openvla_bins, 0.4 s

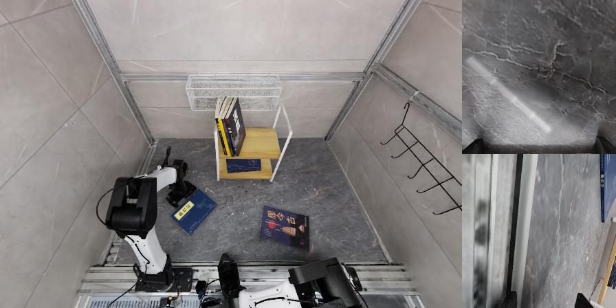R -22 418 661, -22 -22 95, -13 -96 -25, 43. L -231 227 839, 0 65 76, 63 -59 50, 85. Camera 801, 0 -65 -76

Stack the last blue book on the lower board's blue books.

128 128 128 128 128 128 119 135 133 124 128 128 128 231
